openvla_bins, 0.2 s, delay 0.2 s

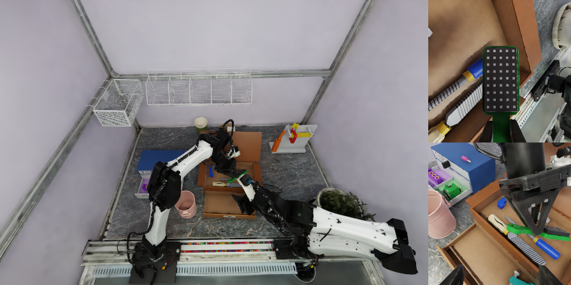R 107 199 711, -54 -19 82, 76 -53 38, 68. L 97 155 829, 59 68 44, 66 -10 -74, 15. Camera 888, -1 -63 -77

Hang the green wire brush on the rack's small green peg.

133 127 130 154 139 126 186 128 128 120 109 116 118 0
